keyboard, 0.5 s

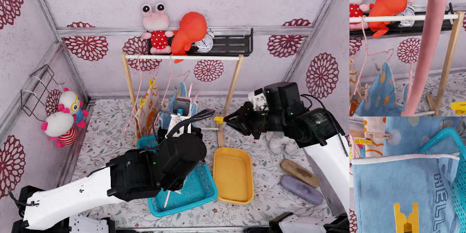R 169 507 403, -61 62 49, 63 75 -18, 13. L 26 419 340, 21 16 96, 98 0 -21, 4. Camera 886, 0 77 64, 100 1 0

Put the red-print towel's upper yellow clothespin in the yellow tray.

R> d26 f56 s17 i1 e7 l5 x13 L> x4
